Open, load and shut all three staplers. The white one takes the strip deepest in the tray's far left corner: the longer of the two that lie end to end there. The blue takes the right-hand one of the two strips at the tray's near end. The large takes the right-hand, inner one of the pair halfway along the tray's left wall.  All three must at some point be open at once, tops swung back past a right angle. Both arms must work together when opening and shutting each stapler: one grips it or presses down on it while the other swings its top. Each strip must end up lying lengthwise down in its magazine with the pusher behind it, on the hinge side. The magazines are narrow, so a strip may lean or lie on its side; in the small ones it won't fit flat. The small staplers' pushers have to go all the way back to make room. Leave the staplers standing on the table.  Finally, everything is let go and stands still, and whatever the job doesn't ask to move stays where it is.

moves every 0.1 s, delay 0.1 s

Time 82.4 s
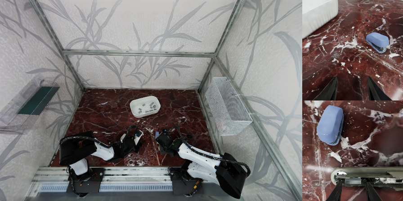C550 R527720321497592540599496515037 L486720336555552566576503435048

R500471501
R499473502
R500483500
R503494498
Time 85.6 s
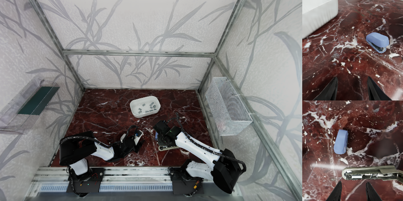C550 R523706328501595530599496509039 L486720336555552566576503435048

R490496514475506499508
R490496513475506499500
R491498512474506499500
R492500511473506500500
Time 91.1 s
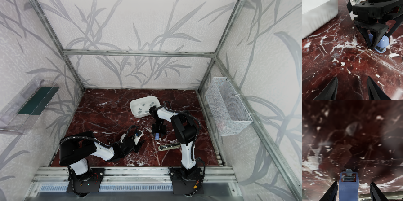C550 R516726342501597476600497492050 L486720336555552566576503435048

R498503496
R498503496
R498503496
R498503495
R498503495
R498503495
R498503495
R498502495
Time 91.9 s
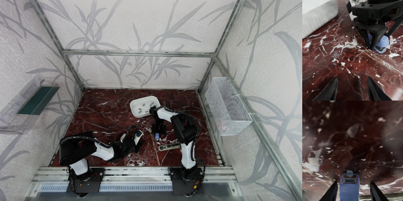C550 R516726342501597477600497492050 L486720336555552566576503435048

R499502496
R500502496
R500502497
R500502496499500499495
R500502497499500500495
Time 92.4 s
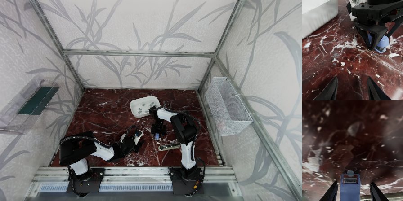C550 R515726342501597476600497492049 L486720336555552566576503435048

R500502497499500499492
R501502497499500499492
R501502497499500499492
R501502497499500499492
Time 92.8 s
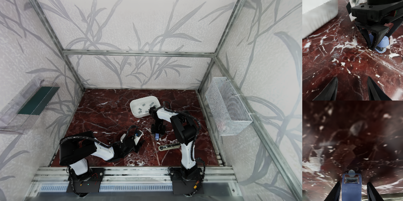C550 R515726342501597476600497492039 L486720336555552566576503435048

R501502497499500499492
R501502497499500499492
R501502498499500499492
R501502498499500499492
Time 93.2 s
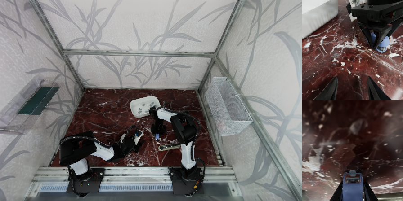C550 R515726342501597476600497492029 L486720336555552566576503435048

R502502498499500499492
R502502498499500499495
R502502498499500499506
R502502498
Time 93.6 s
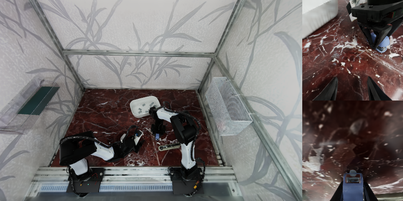C550 R515726342501597476600497492028 L486720336555552566576503435048

R502502498
R501502498
R501502498
R501502498
R501502498
R501502498
R502502498
R500492499499503499500
R499483499499505499500
R496480501499512499500
R490477505500518500500
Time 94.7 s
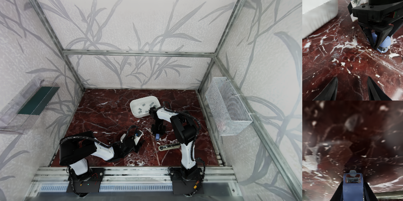C550 R515726341502597474599495489028 L486720336555552566576503435048

R485477509502522501500
R483478510503525502500
R481480510503526502500
R480480511503526502500
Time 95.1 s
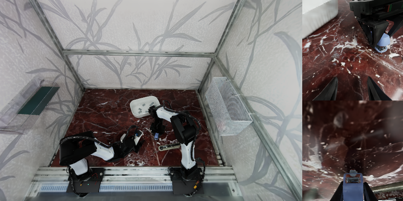C550 R513724341499596473595493470028 L486720336555552566576503435048

R478481514504527503500
R476482516505527503500
R479490515505522503500
R482494515506517504500
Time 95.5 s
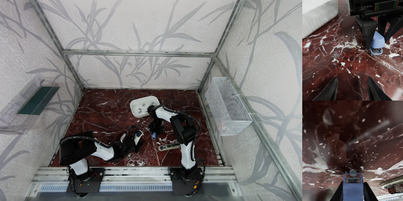C550 R509723342494596473585490448028 L486720336555552566576503435048

R485497514506512504500
R489498512505508504500
R493499508503505503500
R494500506503503503500
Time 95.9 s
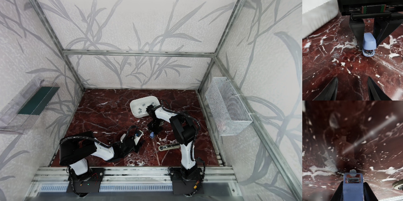C550 R506724344491597477578493438028 L486720336555552566576503435048

R495502506502502502500
R496504505502501502500
R496505505502500502500
R496502505502500502500
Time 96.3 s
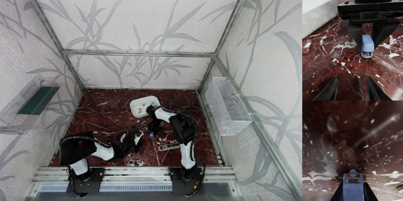C550 R506726344490597477577493437028 L486720336555552566576502435048

R496499505502500502500
R496499505502500502500
R496499505502500502500
R496499505502500502500
R496499505502500502500
R496499505502500502500
R496499505502500502500
R496499505502500502500
R496499505502500502522
R496499505502500502522
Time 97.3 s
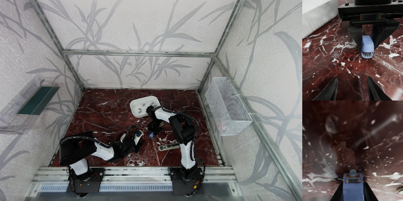C550 R506726344490597477577493437032 L486720336555552566576502435048

R495499506503500503514
R495500508503500503500
R495500508503500503500
R495500507503500503500
R495494507502500504500 L506492497
R495488507500500505500 L511483493
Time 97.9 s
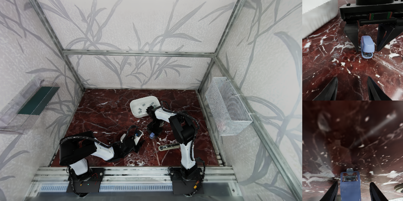C550 R506726343490597476577492437049 L486720336555552565576503435048

R496487505498500507500 L519484492
R498486502496500508500 L524486493
R500487501495500508500 L522495496
R501488501496500507500 L515504497500497502500
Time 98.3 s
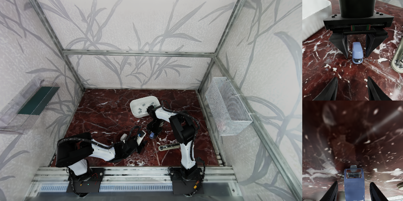C550 R505725343486595473577494436049 L492715333557551564574501433048

R500489502497499505500 L508507499499497503500
R499490503499499504500 L505507502500497502500
R499491504500499503500 L504506505500497501500
R499491505501499503500 L506507507
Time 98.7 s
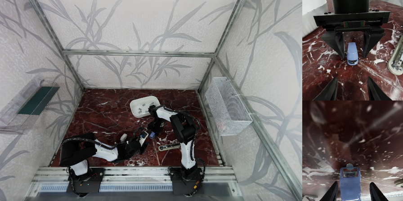C550 R505724342482594470577494436049 L495717332556552564574502433048

R499491505 L507505508
R500491505 L509502508501498498500
R500491505 L510500508501498497500
R500491505 L508498507501498497500
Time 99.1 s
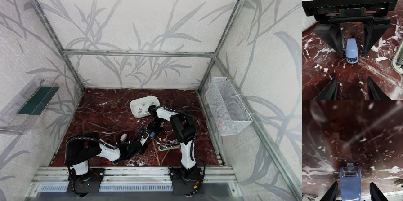C550 R505724342482594470577494436049 L496721332555554564574504433048

R500491505 L507496506501498497500
R500491505 L506495505501498497500
R500492505 L506495505501498498500
R499493505 L505496505
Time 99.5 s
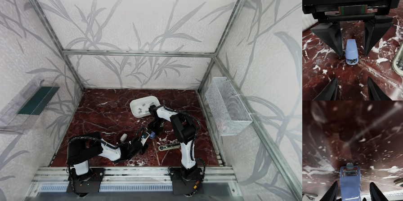C550 R505723343481593469577494437049 L496721333555554564575503434048

R499495503 L505496505
R499496502 L504497504
R499496502 L504497504
R499496502 L503498504
R499496502 L503498504
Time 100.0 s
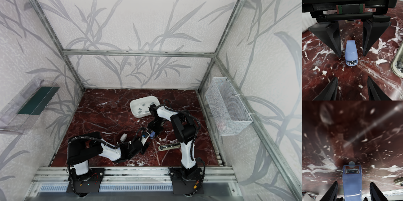C550 R505723343481593470577495437049 L497721333555553564575503434048

R499497501 L503498504
R500497501 L503498504
R500497501 L503498504
R500497501 L503498504
R500497501 L502498503
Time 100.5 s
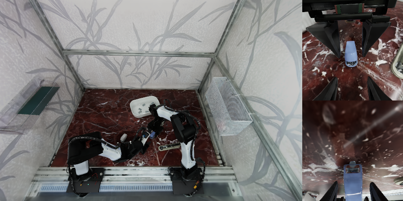C550 R505723343481593470577495437049 L497721334555553565575503434048

R499497501 L500498502
R499497501
R499497501
R500498501
R499498501
R499498501
R499498501
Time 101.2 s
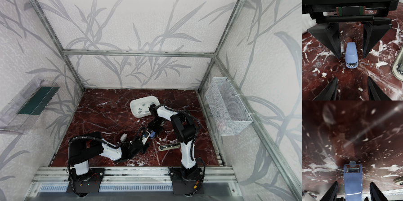C550 R505723343481593470577495437049 L498720334554553565576503435048

R500498501
R500498501
R499498501
R500497502 L503504504
R501496502500499500500 L506508508
R501496502 L508511511
R501498501 L509513511
L510511509
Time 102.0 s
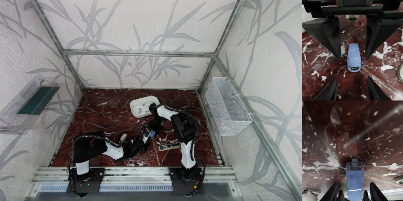C550 R505722344481593470578496437049 L498722337553553567577503436048

R502501499 L511510507
L510508505
L508507504
L508507503
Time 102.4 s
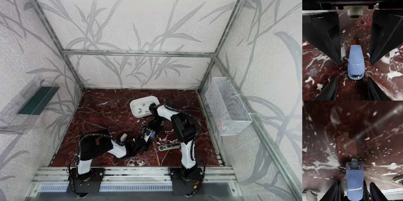C550 R505721344481593470578496437049 L501726340552552567578502437048

L507507503
L508508503
L506507502
L504507500
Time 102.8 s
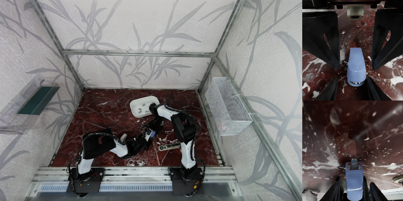C550 R505721344481593470578496438049 L502727342553551567578502437048

L502506498500503502500
L501507496499503502500
L501507496499503502500
L501507496499503502500
L501507496499503502500
L501507496499503502500
L501507496499503502500
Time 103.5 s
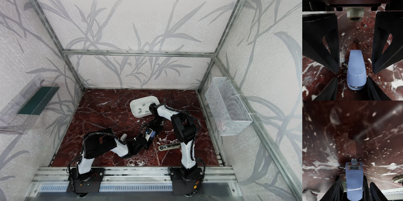C550 R505721344481593470578496438049 L503727343553551568578502437048

L501507497499502502500
L500506497
L499506497
L498506497
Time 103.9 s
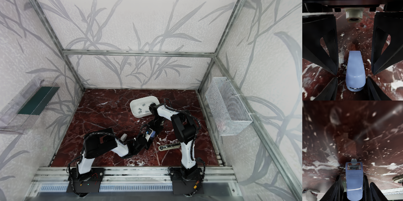C550 R505721344481593470578496438049 L503727343554550568578502437048

L499506497
L498506497
L498506497
L499506497
L498506497
L498506497
L499506497
L498506497
L498506497
L498506497
L498506497
L498506497
L498506497
R500500500500500500495 L498506497499501502495
R500500500500500500495 L498506497499501502495
R500500500500500500494 L498506497499501502494
R500500500500500500494 L498506497499501502494
R500500500500500500494 L498506497499501502494
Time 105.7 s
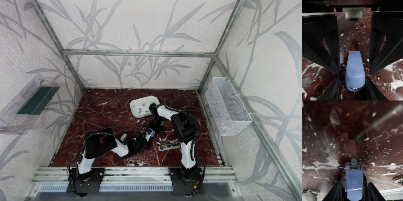C550 R505721344481593470578496438042 L503727343554550568577502436041

R500500500500500500494 L498506497499501502494
R500500500500500500494 L498506497499500502494
R500500500500500500494 L497506498499500502494
R500500500500500500494 L497506498498500502494
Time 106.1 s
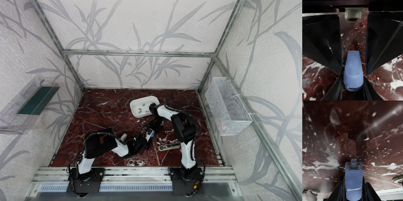C550 R505721344481593470578496438034 L504727343554550567577502436032

R500500500500500500494 L497506498498500502494
R500500500500500500494 L497506498498500502494
R500500499500500500494 L497506498499500502494
R501500499500500500494 L497506498499500502495
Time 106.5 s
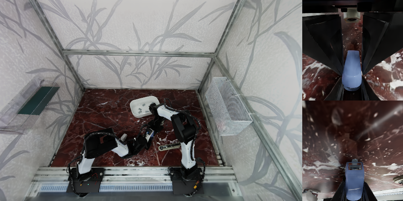C550 R505721344480593470578496438026 L504727343555550567577502436028

R501500499500500500494 L497506498499500502495
R500500499500500500495 L497506498499500502507
R500500499500500500507 L497506498
L497506498
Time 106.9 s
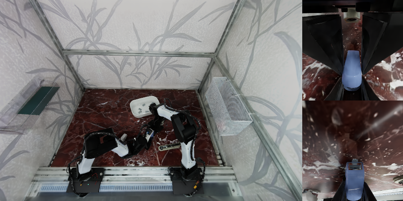C550 R505721344480593470578496438025 L504727343555550567577502436028

L497506498
L497506498
L497506498
L496506498
L496506498
R501495500500504500500 L496506499
R502490501500508500500 L496506499
R503486503500507500500 L496506499
R504482504500507500500 L496506498
R505479507500506500500 L496506498
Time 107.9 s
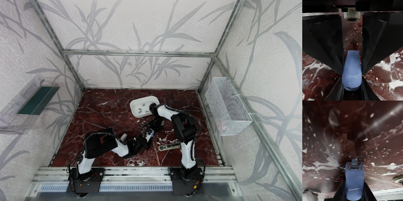C550 R506721344480593470577496436025 L504727342556550567576502435028

R506476510501505500500 L495506498498499503500
R509475514503505500500 L494506500499498504500
R511476517504504499500 L492509499498498505500
R513479521506503498500 L491510499498498505500
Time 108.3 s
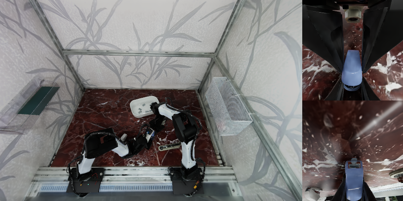C550 R507719345480592468575494434025 L506725343557548566576500435028

R516481524508502497500 L490511499498498506500
R518486528511502495500 L488513498498498506500
R521490531513502493500 L488513498498498507500
R523493534516502491500 L488513498498498507500
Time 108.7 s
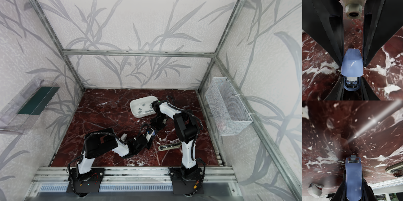C550 R508716346479592467575493434025 L506725343558548566576500435028

R526495537518501489500 L488512498498498506500
R525495536517501489500 L489509499499498505500
R526497537518501488500 L490506500499498504500
R526499538519501487500 L490506500499498504500
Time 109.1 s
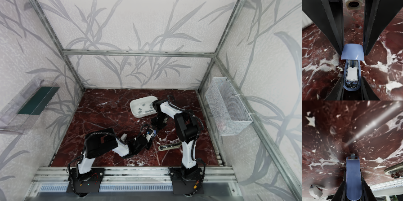C550 R510716347481593469575493434025 L506727342557550566575500434028

R525501536518501487500 L490506499499498504500
R525504535519502486500 L490506499499498504500
R525507534520502485500 L491506499499498504500
R523510532520502484500 L490506499499498504500
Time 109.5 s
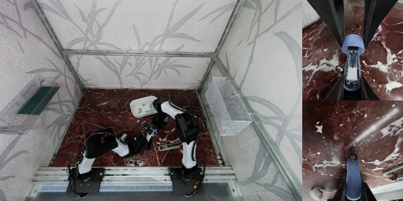C550 R512715349484595474575494434025 L506727342557550566575501434028

R520513530519502484500 L491506499499498504500
R517515526516502486500 L490506499499498504500
R515517523513502488500 L490506499499498504500
R512517521511502490500 L490506499499498504500
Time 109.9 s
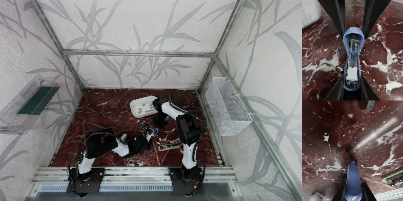C550 R514714352490598482575496433025 L506727342557550566575501434028

R510516519509502491500 L490506499499498504500
R508516516508502492500 L490506499499498504500
R507515514507502494500 L491506499499498504500
R505514513506502495500 L491506499499498504500
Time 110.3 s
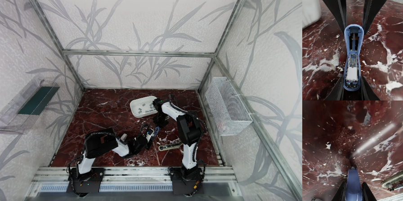C550 R517715354495599487574495433025 L505727342557550566575500434028

R503513510504502496500 L491506499499498504500
R501512508503501497500 L491506499499498504500
R501512507503501498500 L491506499499498504500
R501512507503501498500 L492506500499498504500
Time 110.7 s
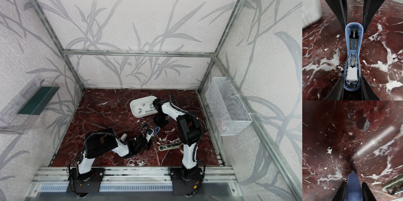C550 R517716355497599489574495433025 L505727342557550566575501434028

R501511507502501498500 L492506500499498504500
R501511506502501498500 L493506500499498503500
R501510505 L493506499499499503500
R500510505 L494506499499499503500
R500510505502501498526 L494506499499499503520
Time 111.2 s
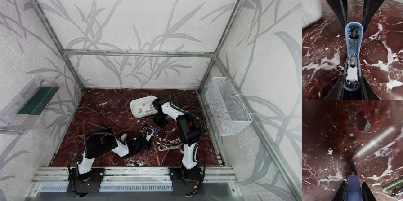C550 R517716356497599490574495433025 L505727342556550566576501435028

R501510505502501498526 L494506499499499503520
R500509505501501499515 L494506500499499503513
R499505505 L494506501499498503500
R499504505 L494506501499498503500
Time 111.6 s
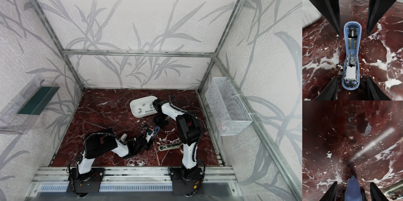C550 R518718356498599490574495433050 L505727342557550566575501434047

R498503505 L494506501499498503500
R499490506 L491497496498499503500
R500478506 L487489491498499504500
R509467505503495499500 L489484491493500508500
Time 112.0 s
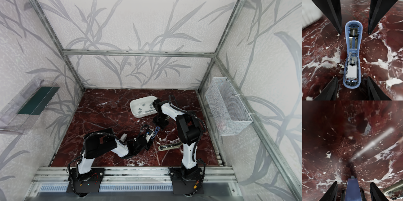C550 R518718356498599489574494433050 L503727341555551566576502435048

R517459504504490499500 L496480494489500509500
R518464502504489499500 L505479498491501505500
R525466500505485499500 L513475500489502504495
R529469498505480499500 L517471502487502504495
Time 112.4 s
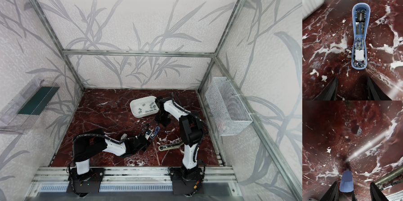C550 R522710356500599489578494438050 L497727338545566560576507435047

R535472497505477499500 L520467504485503505494
R538475495506475499500 L521464506484502505494
R539479492505473499500 L521465505484503505494
R538482491504472499500 L520468504484503506494
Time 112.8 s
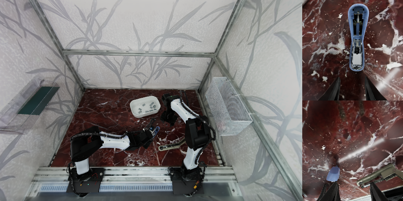C550 R533703354501600493588496453050 L499723339536580548574507433039

R538483493505471499500 L519475504483503508494
R537484494505472499500 L517483503482503510494
R526488495504478499500 L513488501486502507494
R522489497504481499500 L511490501488502505494
